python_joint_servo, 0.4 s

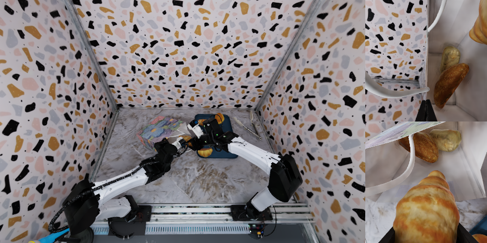R joints 37 92 69 -22 -22 6, 316 7 180, 30 69 -66, 70 -63 -33, 57. L joints -50 68 39 2 -51 48, 309 143 214, 95 7 -29, -25 -36 -90, 2. Camera -133 64 896, 64 -2 -77, -1 -100 2
right.servo_j([0.639, 1.609, 1.206, -0.390, -0.380, 0.097])
right.gripper.move(0.057)
left.servo_j([-0.868, 1.190, 0.676, 0.036, -0.887, 0.843])
left.gripper.move(0.002)

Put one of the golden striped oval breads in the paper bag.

right.servo_j([0.660, 1.752, 1.287, -0.271, -0.352, 0.108])
right.gripper.move(0.051)
left.gripper.move(0.000)
